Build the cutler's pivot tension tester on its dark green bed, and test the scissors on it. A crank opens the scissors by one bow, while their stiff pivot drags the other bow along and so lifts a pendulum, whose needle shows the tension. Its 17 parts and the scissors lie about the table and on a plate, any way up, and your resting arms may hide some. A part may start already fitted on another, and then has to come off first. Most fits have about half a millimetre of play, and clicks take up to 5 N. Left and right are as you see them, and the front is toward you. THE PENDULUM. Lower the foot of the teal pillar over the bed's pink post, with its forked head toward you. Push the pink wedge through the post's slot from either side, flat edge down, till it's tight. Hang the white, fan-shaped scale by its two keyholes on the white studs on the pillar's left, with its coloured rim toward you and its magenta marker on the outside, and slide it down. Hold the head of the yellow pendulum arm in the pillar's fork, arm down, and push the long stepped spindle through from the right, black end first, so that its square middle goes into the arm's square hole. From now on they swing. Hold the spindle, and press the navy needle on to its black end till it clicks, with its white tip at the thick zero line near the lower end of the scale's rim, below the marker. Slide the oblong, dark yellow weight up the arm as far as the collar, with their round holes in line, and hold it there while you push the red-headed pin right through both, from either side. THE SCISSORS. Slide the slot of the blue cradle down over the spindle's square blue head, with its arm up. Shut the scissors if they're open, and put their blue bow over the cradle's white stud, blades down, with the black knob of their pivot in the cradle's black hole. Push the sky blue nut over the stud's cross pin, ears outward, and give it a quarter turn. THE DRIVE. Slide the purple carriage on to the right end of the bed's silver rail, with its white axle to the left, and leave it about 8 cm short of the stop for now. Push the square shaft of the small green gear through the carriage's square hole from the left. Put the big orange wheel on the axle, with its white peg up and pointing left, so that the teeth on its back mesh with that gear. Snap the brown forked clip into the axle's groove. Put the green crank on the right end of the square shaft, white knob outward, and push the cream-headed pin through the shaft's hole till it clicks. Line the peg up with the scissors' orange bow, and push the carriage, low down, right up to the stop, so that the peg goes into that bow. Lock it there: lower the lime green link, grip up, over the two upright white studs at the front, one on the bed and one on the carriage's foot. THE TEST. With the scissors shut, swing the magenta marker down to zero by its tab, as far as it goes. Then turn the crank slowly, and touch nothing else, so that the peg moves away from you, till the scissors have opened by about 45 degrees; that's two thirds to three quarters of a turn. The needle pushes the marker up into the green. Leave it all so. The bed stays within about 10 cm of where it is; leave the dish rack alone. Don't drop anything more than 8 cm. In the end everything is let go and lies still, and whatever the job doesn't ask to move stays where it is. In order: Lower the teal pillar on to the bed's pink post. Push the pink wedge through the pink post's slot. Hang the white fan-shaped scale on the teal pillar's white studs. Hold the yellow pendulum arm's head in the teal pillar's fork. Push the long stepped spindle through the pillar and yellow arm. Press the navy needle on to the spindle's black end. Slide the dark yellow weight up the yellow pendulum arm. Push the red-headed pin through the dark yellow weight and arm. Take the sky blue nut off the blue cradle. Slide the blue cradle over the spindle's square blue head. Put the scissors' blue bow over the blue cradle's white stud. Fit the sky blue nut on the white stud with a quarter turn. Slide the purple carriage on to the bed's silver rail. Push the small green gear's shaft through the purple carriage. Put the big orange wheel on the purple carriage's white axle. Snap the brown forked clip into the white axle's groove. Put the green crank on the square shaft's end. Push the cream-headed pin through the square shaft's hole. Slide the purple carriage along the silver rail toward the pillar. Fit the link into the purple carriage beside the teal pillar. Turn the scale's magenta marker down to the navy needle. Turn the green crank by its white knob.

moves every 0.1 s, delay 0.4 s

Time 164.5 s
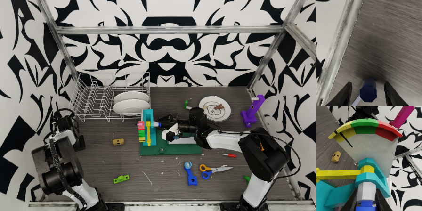C551 R500674367402512518499413548026 L397719357471593523589518541048

L501503499
L501502499
L501501499
hold
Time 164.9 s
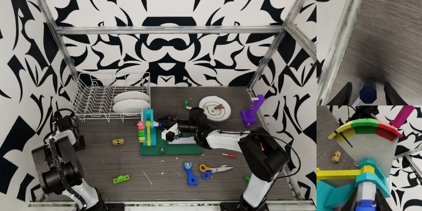C551 R500674367402512518499413548026 L397719357471593523589518541048

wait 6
L500500499500500500461
L500500499500500500461
L500500500500500500478
L501500500500501499488
L501500500500501499488
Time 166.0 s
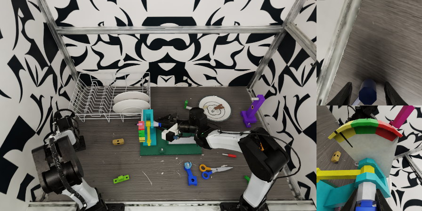C551 R500674367402512518499413548026 L397720357471593522589518541040

L501500500500501499488
hold
hold
hold
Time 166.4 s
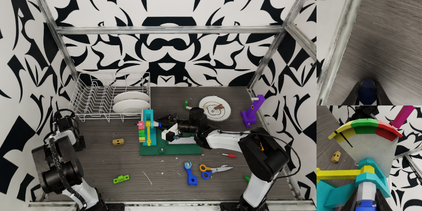C551 R500674367402512518499413548026 L397720357471593522589518541022

hold
R499500499506500500490 L505490495498500497490
R499500499511500501490 L510480490495499495490
R499500499516500501490 L523470490495496487490
R499500499520500501490 L532462495497494480490
R499500499521500501490 L552455503499488467490
